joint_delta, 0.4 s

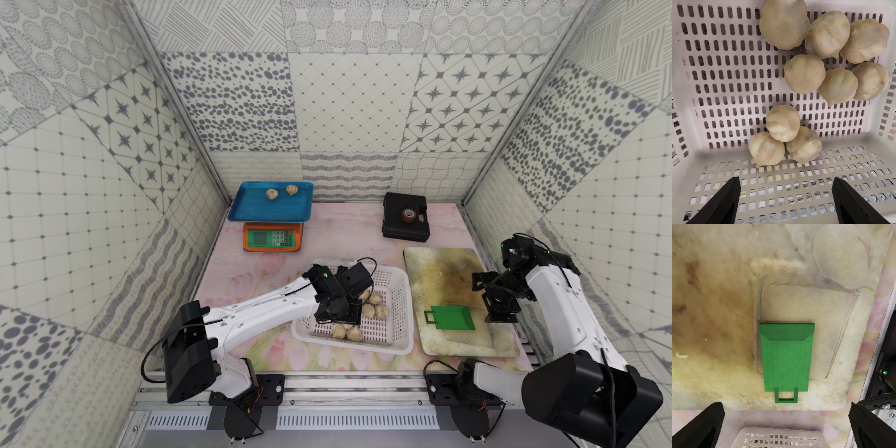R joints -20 74 65 -80 0 70, 189 -371 145, 0 0 -100, -100 1 0, 90. L joints -59 90 72 -61 0 -50, 164 36 124, 9 -18 -98, -15 -98 16, 68. Camera -46 60 799, 63 0 -77, 0 -100 0

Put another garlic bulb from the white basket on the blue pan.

R500500500500500500501 L526549516501558542501
